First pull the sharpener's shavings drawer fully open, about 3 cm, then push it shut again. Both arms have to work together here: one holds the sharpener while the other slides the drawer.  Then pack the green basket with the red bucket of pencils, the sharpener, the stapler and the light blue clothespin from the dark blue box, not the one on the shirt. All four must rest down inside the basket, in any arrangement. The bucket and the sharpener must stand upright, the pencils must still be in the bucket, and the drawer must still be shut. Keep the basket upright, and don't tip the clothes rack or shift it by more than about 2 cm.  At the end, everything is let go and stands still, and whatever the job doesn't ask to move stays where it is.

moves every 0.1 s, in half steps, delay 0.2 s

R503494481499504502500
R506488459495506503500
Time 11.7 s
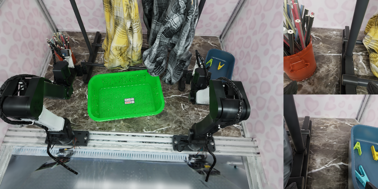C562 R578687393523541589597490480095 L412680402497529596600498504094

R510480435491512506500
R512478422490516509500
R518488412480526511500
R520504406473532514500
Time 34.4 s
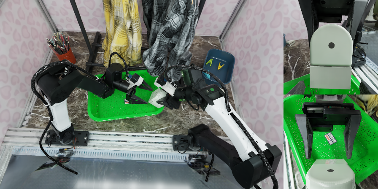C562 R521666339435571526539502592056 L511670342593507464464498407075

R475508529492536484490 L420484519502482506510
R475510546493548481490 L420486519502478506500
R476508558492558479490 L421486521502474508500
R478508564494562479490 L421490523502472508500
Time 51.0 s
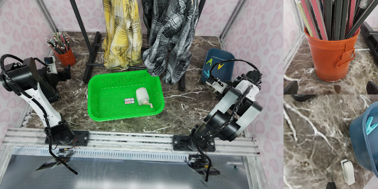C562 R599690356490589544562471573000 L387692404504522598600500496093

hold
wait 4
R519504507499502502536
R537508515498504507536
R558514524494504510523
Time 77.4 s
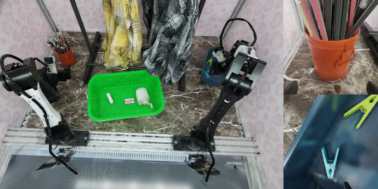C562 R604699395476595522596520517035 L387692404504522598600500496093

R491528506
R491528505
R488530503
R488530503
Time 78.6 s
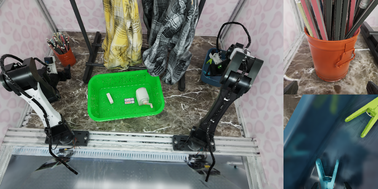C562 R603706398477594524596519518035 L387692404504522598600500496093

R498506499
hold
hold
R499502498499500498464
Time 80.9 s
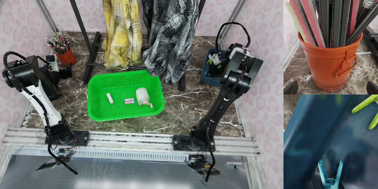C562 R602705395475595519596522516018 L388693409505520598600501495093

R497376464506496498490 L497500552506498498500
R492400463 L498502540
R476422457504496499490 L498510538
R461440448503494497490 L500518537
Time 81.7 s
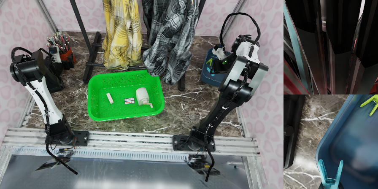C562 R596684384476595518596521518018 L388690425505511599600503495093

R441468449507496496490 L499508521478498495500
R443468451507498496490 L499494511474498497500
R443470451507498496490 L499480502473498499500
R443470449507498496490 L499470502477498500500
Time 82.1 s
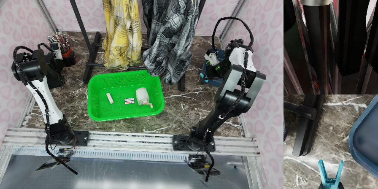C562 R585682374475596516595521522018 L388692430504517598600501495093

R442472447506498498490 L501482502482500503500
R442472447506498498490 L500502500486500502500
R440474448 L499514498490500501460
R439478444504500499490 L500508500494500502460
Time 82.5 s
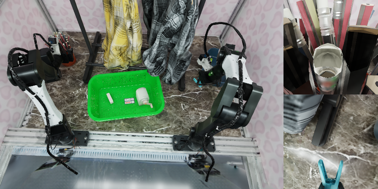C562 R574680365476596516595520525018 L388686430504525597600500496093

R435478443502500499490 L501504502496500501460
R436480445500500500490 L501504502496500501460
R433480450 L500504500496500501460
R431482452499502498490 L500504500
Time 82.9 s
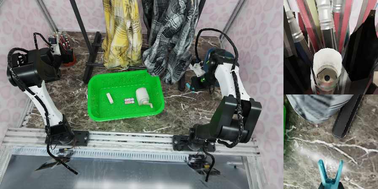C562 R563679356476596515594519529018 L388687430504527596600500496092

R429484459 L499504498
R426484464500506500490 L499504498
R426486472500508500490 L499504498
R426486478500508500490 L499504498
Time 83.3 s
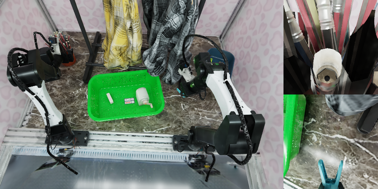C562 R550678348476596513592519534018 L388687430504528596600500496092

R426486487502508499490 L499504498
R424486493502510499490 L499504498
R421486507504510501490 L499504498
R417482516505510503490 L499504498
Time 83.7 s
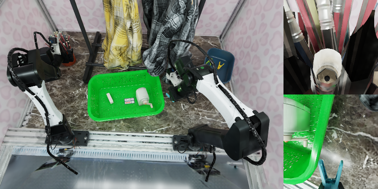C562 R538678343476597509591519536018 L388687430504528596600500496092

R413476523509510504490 L499504498
R409472522510510506490 L499504498
R408472520510508506490 L499504498
R408474520510508506490 L499504498
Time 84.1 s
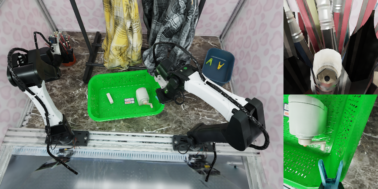C562 R525679340479598505591518537018 L388687430504528596600501496092

R406474521508508506490 L499504498
R406474519508506506490
R406474519508506506490 L499504498
R405476517508504508490 L499504498
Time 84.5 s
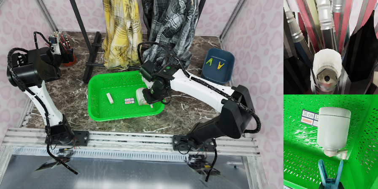C562 R509679340480598504591517538018 L388687430504528596600501496092

R405476515506504507490
R405476515506502507490
R402476514506502507490
R406476511505502505490 L501504498
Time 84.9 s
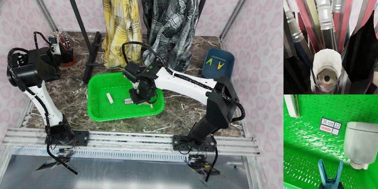C562 R495679339480598504590517540018 L388687430504528596600501496092

R407478510505502505490
R411478509503500503490
R415480508
R415480506502500501490
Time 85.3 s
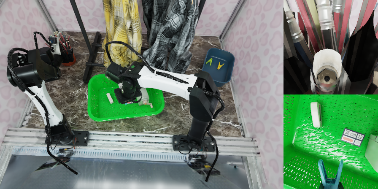C562 R479679339479598504589518542018 L388687430504528596600501496092

R414484504
R416488502502498501490
R428510503
R439528504502500499490
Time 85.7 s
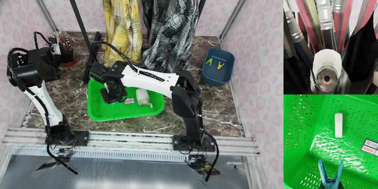C562 R464678339479598503588518543018 L388687430504528596600501496092

R463552508
R472562512
R483564513505502505490
R483560515506502507490
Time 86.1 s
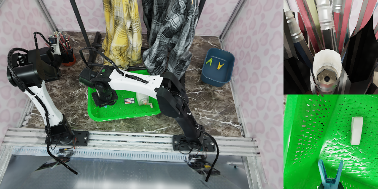C562 R456685338481598501588517544018 L388687430504528596600501496092

R481548515506502507490
R480538518506502509490
R480530518506502509490
R484526517506500507490
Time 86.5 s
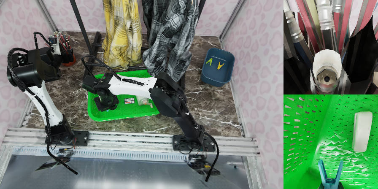C562 R456697337482598501588516544018 L388687430504528596600501496092

R486520516506502507490
R488516516505502505490
R490514515503500505490
R490512515
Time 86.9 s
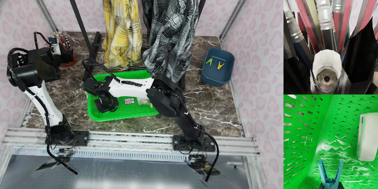C562 R455702338481598501588517544018 L388687430504528596600501496092

R491516513
R493516512
R493512514
R493506514
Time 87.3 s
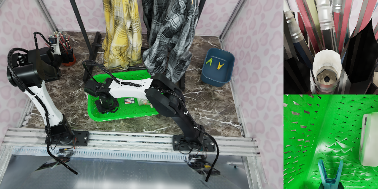C562 R455704338480598502588517544018 L388687430503528596600501496092

R493500514
R493498512
R495498512
R495498512
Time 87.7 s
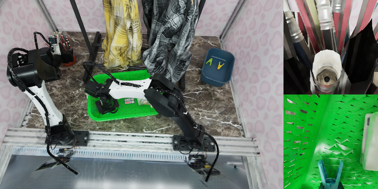C562 R455705338480598502588518544018 L388687430503528596600501496092

R495498512
R496498507
R496498507
R496496507
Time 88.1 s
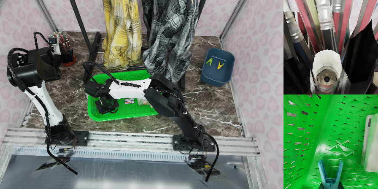C562 R454706338479598502588518544018 L388687430503528596600501496092

R497496505
R497496505
R497496505
R497496503
R497496503
hold
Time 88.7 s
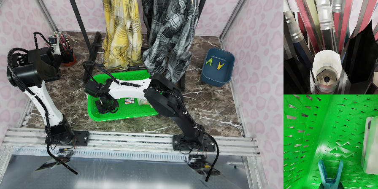C562 R454706338479598502588518544018 L388687430503528596600501496092

hold
hold
hold
R502502499499502498515
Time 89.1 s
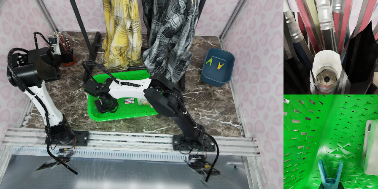C562 R454705339478598503588518544018 L388687430503528596600501496092

R502500499499502498515
R501500498499500498513
R503500497
R503502497
R503502497
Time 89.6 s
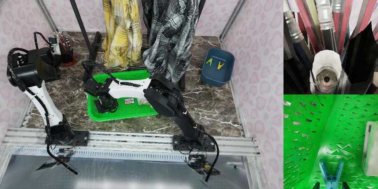C562 R453705339478598503588518544031 L388687430503528596600501496092

R501468498 L500470494
R501436498 L499438488
R499396498 L499398482
R503372497 L500360484506502500490
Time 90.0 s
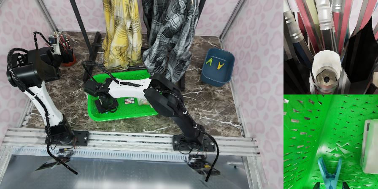C562 R454704339480598502588517544031 L388687429503530595600500496092

R524366496 L500328484518504504490
R529400492 L494334502529504507490
R532434489 L493350520536504509490
R537430492 L497338521539508508490
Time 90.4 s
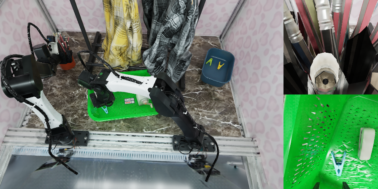C562 R451689340478598503588518544031 L390683421504544590600496497092

R528440495 L496346524539510508490
R516440500 L496338530546508510490
R509448502504500507500 L492338541551508513490
R506458500504500507500 L493348545551506513490
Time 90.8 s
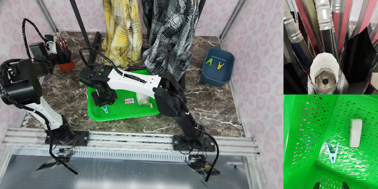C562 R456686339482598501589515544031 L390681417505549587600494497092

R504462501504500507500 L493354543549506514490
R502462501504500507500 L491352546551506513490
R502466501504500507500 L492358541549506512490
R530470502 L504366514544514511490
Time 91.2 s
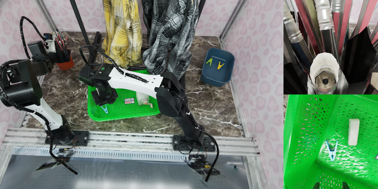C562 R456682339482598502589516544031 L390677418506548588600494496092

R556478502504500499500 L516386483533520508490
R581492501 L530416457524530506490
R586500504503498495500 L542444441516538504490
R586508504502498493500 L552476432509544502490
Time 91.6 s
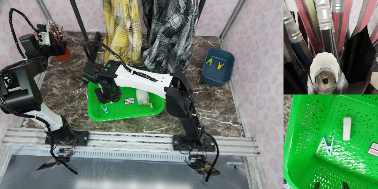C562 R462676339480598504588517544031 L391660418511534594599498489092

R582512503503498495500 L560502424502546499490
R580512504503496495500 L564512423500548500490
R580510504503496495500 L566510422500550500490
R578508504503496495500 L569506426502550501490
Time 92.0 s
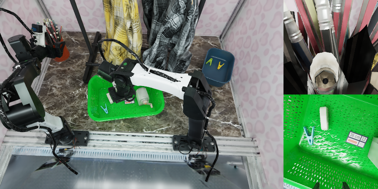C562 R476675339482598505589514543031 L396651409525529592596500474092

R580510504503496495500 L573508425502552499490
R581512501501496496500 L577514426500552500490
R583512503500496494500 L580516427499552498490
R583510503500496494500 L583516432497552497490
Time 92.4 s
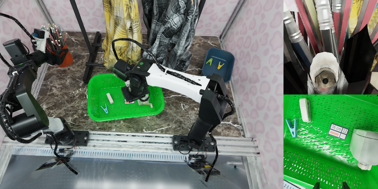C562 R490673340484598506589512543031 L404649398545528585588501453092

R584512498500496492500 L584512436499552496490
R588514495499494490500 L590508441501554496490
R590516495499494490500 L594502442503554497490
R590516495497494490500 L597500443503554495490
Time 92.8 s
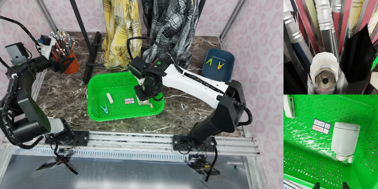C562 R505672341484598510590511543031 L416650386564530571574500433092

R590516495497494488500 L595500444503552495490
R590514495497494488500 L593502446500550494490
R589516493495492489500 L591504447500550492490
R591516490495492489500 L589506447497548490490
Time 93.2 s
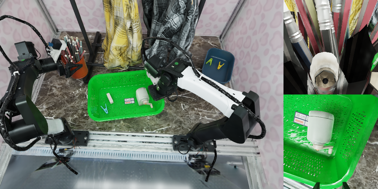C562 R520671342486598512590508542031 L430650378579531553555502417092

R588516489495490489500 L586506448495548489490
R586516488494490491500 L586506448493548489490
R586516489494490491500 L584506449493548489490
R582516489492488492500 L584504449493546489490
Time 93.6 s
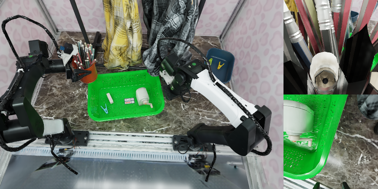C562 R535670342489598514591504541031 L443650370589532533534504406092

R575516488490486492500 L583504447493546488490
R544518486491486496500 L583504447491544488490
R515518486489486499500 L581504447489544489490
R494520487488486501500 L580504450489544489490
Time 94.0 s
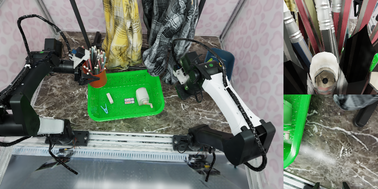C562 R550669343494599516592499539031 L456650362594533512511505401092

R489518490488490503500 L580502450489544490490
R489518490488494503500 L580504450487544491490
R490518492490496503500 L579502446487544491490
R490516492490498503500 L575514449485542491490
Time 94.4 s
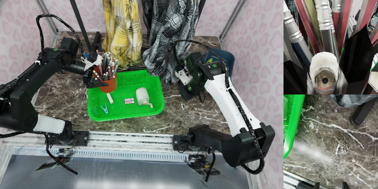C562 R552670342495599516590498543031 L469650354594533490488505401092

R493512496492498502500 L573524449486540493490
R493506498 L558548460484532494490
L544566470486524493490
L524584483488514493490
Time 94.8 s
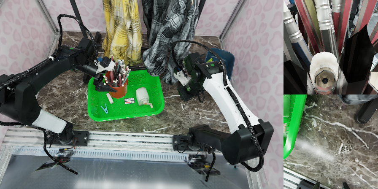C562 R550672342493599511590501544031 L480651346589533470466504406092

L513598486486508493490
L509604487486506493490
L508602490488506493490
L508570490490506492490
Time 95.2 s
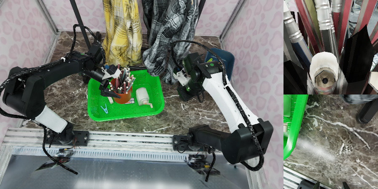C562 R550672341493599511589502545031 L483661345587533464461503408092

L507564488491506490490
L507558486491504490490
L504564482488504493490
L503562481484504494490
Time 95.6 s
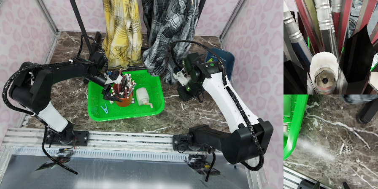C562 R550672341493599511589502545031 L484673346587533464461504408092

L503552481484504494490
L501546479484504494490
L500536477482504494490
L500532477482504496490
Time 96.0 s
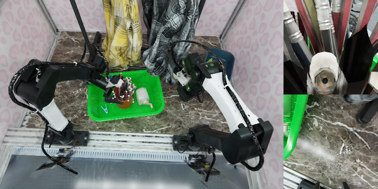C562 R550672341493599511589502545031 L484680346588533464461505408092

L500532475482504496490
L497536474481504497490
L497540472481504497490
L497540472479504497490
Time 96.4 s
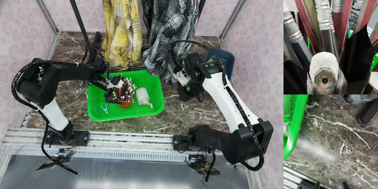C562 R550672341493599511589502545031 L485683347588533465461507408092

L497532472481504497490
L497524472481504497490
L496520470481504497490
L496520470481504497490
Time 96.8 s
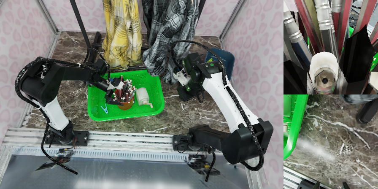C562 R550672341493599511589502545031 L485685347588533465461506408092

L496520470481504497490
L496518470481504497490
L497516474481504497490
L497512480487504499490
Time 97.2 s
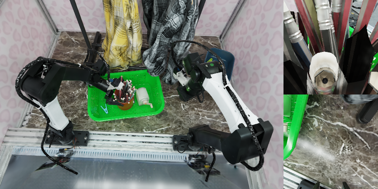C562 R550672341493599511589502545031 L484686346588531464460506408092

L499510488492502502490
L498510492
L498510494
L497510497
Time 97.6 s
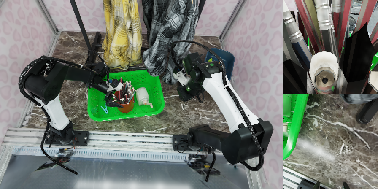C562 R550672341493599511589502545031 L485686344588526461459502409092

L497510497
L497510497
L497508497
L497508497
L497508497
L497508497
L497508497499500504514
L498508499
L497508497
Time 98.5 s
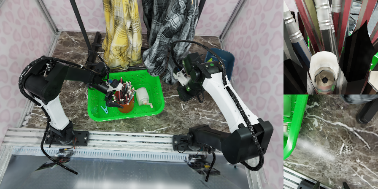C562 R550672341493599511589502545031 L485686344588526461459502409092

L499504502
L500500506
L500498506
L490502511505498509500
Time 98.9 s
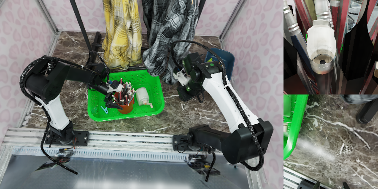C562 R550672341493599511589502545031 L484688343588526460458500409093

L479504516508498516500
L465502524512498522500
L454500529515498525500
L444492531516500523500
